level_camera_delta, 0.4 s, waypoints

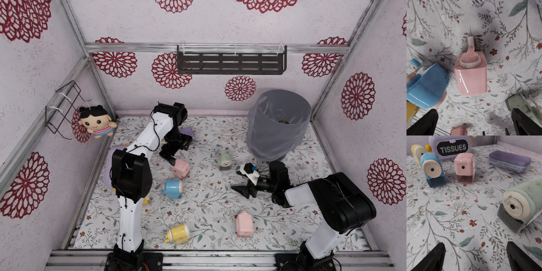R 145 814 434, -86 37 36, 39 1 92, 74. L -102 737 510, 10 99 -4, 56 -3 83, 85. Camera 879, 0 76 65, 100 0 0

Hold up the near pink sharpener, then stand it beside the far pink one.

R486515496502487502501 L491510505497498504501
